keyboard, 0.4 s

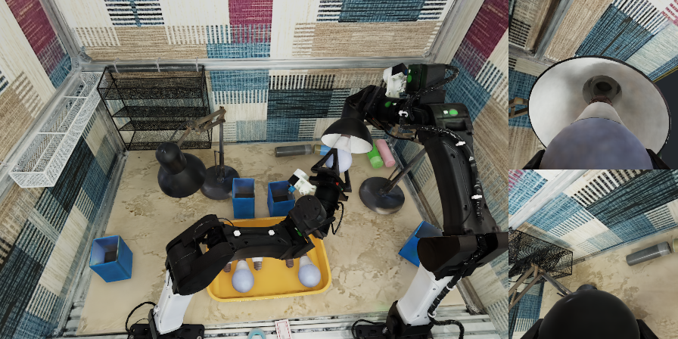R 270 467 619, -46 47 76, 75 66 4, 59. L 212 538 493, 37 -33 87, -56 -83 -7, 64. Camera 886, 0 76 65, 100 0 0

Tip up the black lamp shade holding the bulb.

R> f1 x19 L> w1 x6
